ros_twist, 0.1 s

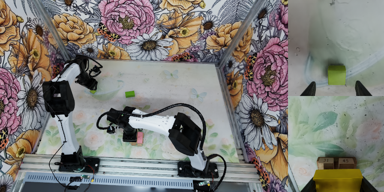R 151 46 64, -1 -1 -100, 100 1 -1, 60. L 464 331 49, 13 -8 -99, -46 -89 1, 56. Camera -106 -24 897, 52 1 -85, 4 -100 1

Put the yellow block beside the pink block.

right_twist: {linear: {x: 0.000, y: -0.007, z: -0.035}, angular: {x: -0.07, y: 0.06, z: -0.01}}
right_gripper: {position: 0.048}
left_twist: {linear: {x: 0.000, y: 0.000, z: 0.000}, angular: {x: 0.00, y: 0.00, z: 0.00}}
left_gripper: {position: 0.057}
